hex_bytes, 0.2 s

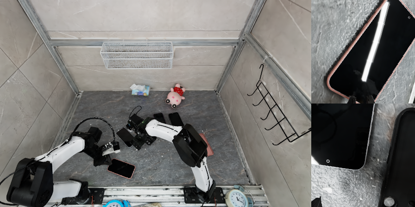R -87 846 401, -19 97 14, 61 0 79, 85. L -256 842 271, 43 89 -16, 30 -31 -90, 13. Camera 888, 0 77 64, 100 0 0

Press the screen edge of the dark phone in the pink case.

7AD6FC7E97FE79576E0FF7EC7F07FE7E8807728DC8
